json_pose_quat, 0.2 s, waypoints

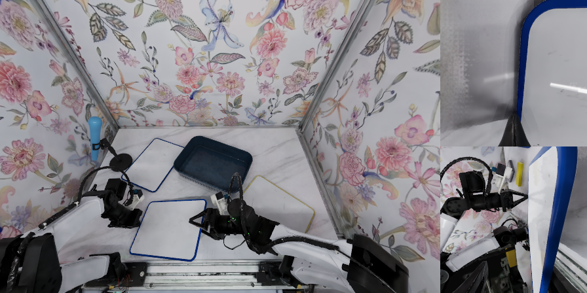R 129 19 149, 11 94 -34, -11 -33 -94, 61. L 170 279 18, -1 -21 -98, -13 -97 21, 0. Camera -62 -58 794, 64 -1 -77, -1 -100 0
{"right": {"position": [0.129, 0.019, 0.149], "rotation": [0.576, -0.814, 0.076, -0.012], "gripper": 0.061}, "left": {"position": [0.170, 0.279, 0.018], "rotation": [0.107, 0.992, -0.064, 0.004], "gripper": 0.000}}

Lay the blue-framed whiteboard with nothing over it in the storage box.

{"right": {"position": [0.133, 0.027, 0.178], "rotation": [0.608, -0.791, 0.066, -0.030]}, "left": {"position": [0.170, 0.295, 0.016], "rotation": [0.065, 0.996, -0.068, -0.003]}}
